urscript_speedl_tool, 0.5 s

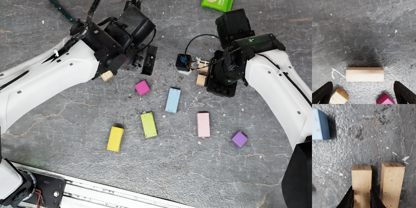R 145 738 193, -16 99 2, 23 2 97, 24. L -69 700 253, 8 95 31, 97 0 -24, 91. Camera 755, 0 98 18, 100 0 0

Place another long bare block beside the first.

speedl(in_tool([0.000, 0.002, -0.001, -0.01, 0.00, -0.01]), a=5) # right
rq_move(147) # right
speedl(in_tool([-0.001, 0.000, 0.000, 0.00, 0.00, 0.00]), a=5) # left
rq_move(1) # left
